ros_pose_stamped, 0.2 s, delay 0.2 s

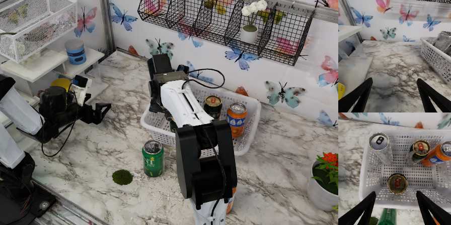R 390 14 166, 57 12 -82, 19 -98 -2, 87. L 352 303 100, 96 -7 -26, -7 -100 4, 93. Camera -229 -328 823, 62 37 -69, 51 -86 0
right_pose: {position: {x: 0.3902, y: 0.0141, z: 0.1659}, orientation: {x: -0.949, y: -0.087, z: -0.302, w: 0.038}}
right_gripper: {position: 0.0868}
left_pose: {position: {x: 0.3523, y: 0.3029, z: 0.0997}, orientation: {x: 0.795, y: -0.015, z: 0.605, w: 0.035}}
left_gripper: {position: 0.0932}

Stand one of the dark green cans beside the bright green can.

right_pose: {position: {x: 0.4022, y: 0.0108, z: 0.1495}, orientation: {x: -0.954, y: -0.065, z: -0.292, w: 0.015}}
right_gripper: {position: 0.0880}
left_pose: {position: {x: 0.3524, y: 0.3029, z: 0.0998}, orientation: {x: 0.795, y: -0.015, z: 0.606, w: 0.035}}
